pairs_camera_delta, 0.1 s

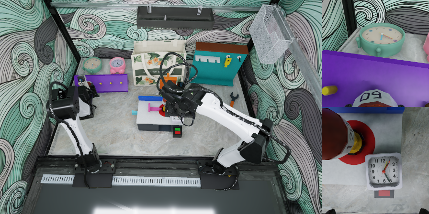R 78 22 804, -5 18 98, 100 3 4, 79. L -434 -129 1062, -23 -67 70, 97 -20 13, 45. Camera 931, 1 -51 -86

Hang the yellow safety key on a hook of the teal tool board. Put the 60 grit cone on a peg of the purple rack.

R: position x=+9 y=+4 z=-1 rotation rx=+0.0 ry=+1.8 rz=-1.2 grip=+1 | L: grip=-45
